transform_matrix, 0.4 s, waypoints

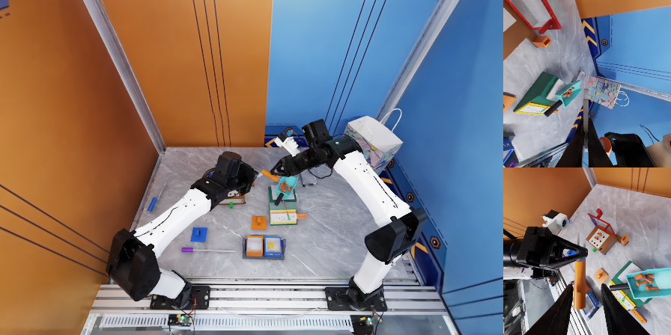R 346 -31 305, 17 72 -67, 66 -59 -47, 38. L 365 47 263, 65 -56 -52, 44 -28 85, 4. Camera -124 54 879, 64 1 -76, 1 -100 0
right matrix: 0.729 0.663 0.168 0.346 0.366 -0.586 0.723 -0.031 0.578 -0.466 -0.670 0.305; gripper: 0.038
left matrix: 0.627 0.436 0.646 0.365 0.777 -0.282 -0.563 0.047 -0.064 0.854 -0.516 0.263; gripper: 0.004

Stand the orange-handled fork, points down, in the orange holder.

right matrix: 0.306 0.914 0.267 0.290 0.551 -0.399 0.733 -0.040 0.776 -0.077 -0.625 0.357; gripper: 0.039
left matrix: 0.755 0.469 0.459 0.323 0.651 -0.445 -0.615 0.063 -0.084 0.763 -0.641 0.291; gripper: 0.000
